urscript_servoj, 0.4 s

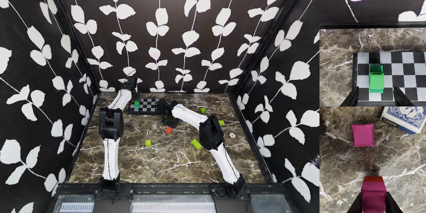R joints 43 138 120 -68 12 66, 387 -8 52, 20 -11 -97, -43 -90 1, 31. L joints -8 131 115 -41 -4 -5, 575 243 123, 56 -1 -83, -1 -100 1, 52. Camera -136 81 884, 64 -1 -77, 0 -100 2
servoj([0.7477, 2.4041, 2.0977, -1.1842, 0.2157, 1.1557]) # right
rq_move(171) # right
servoj([-0.1324, 2.2793, 2.0100, -0.7096, -0.0705, -0.0908]) # left
rq_move(113) # left

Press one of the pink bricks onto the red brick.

servoj([0.7567, 2.4113, 2.0861, -1.1533, 0.2345, 1.1582]) # right
rq_move(210) # right
rq_move(112) # left
